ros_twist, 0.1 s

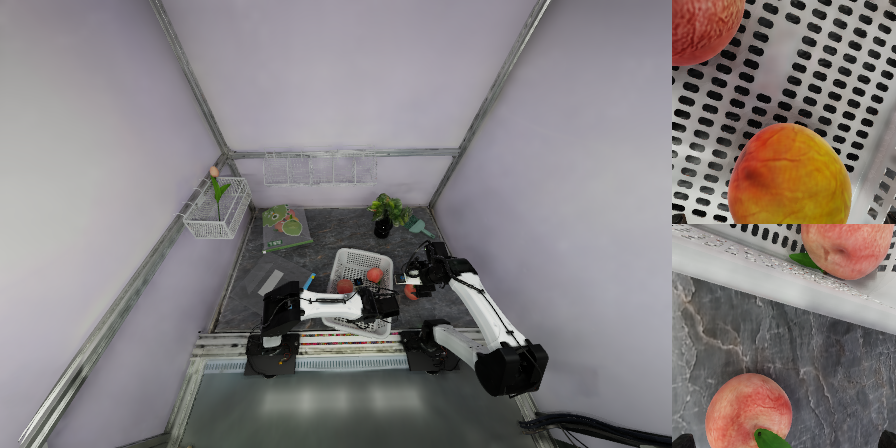R 195 -255 136, 23 24 -94, 97 5 25, 90. L 102 -52 77, 30 -8 -95, 11 -99 12, 90. Camera -115 66 884, 64 -2 -77, -2 -100 0

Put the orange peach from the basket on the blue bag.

right_twist: {linear: {x: 0.005, y: 0.025, z: 0.013}, angular: {x: -0.08, y: 0.03, z: 0.06}}
right_gripper: {position: 0.091}
left_twist: {linear: {x: 0.001, y: -0.002, z: -0.029}, angular: {x: 0.00, y: 0.00, z: 0.00}}
left_gripper: {position: 0.091}
